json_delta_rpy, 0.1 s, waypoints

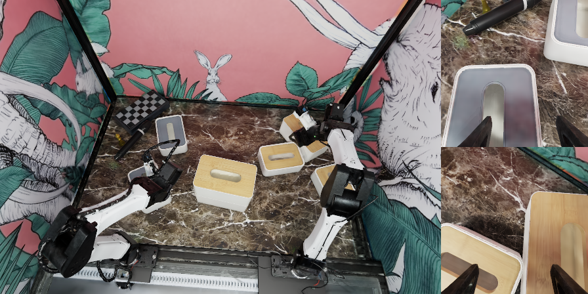R 499 -315 142, 48 37 -79, 61 -79 0, 74. L 280 252 95, 60 36 -72, 51 -86 0, 70. Camera -94 -4 988, 51 1 -86, 6 -100 3

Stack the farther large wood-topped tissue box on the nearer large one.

{"right": {"position": {"x": 18.5, "y": -16.3, "z": -2.3}, "rotation": {"roll": 1.0, "pitch": -1.6, "yaw": -2.5}}, "left": {"position": {"x": -0.2, "y": 0.0, "z": -0.1}, "rotation": {"roll": 0.1, "pitch": 0.0, "yaw": 0.0}}}
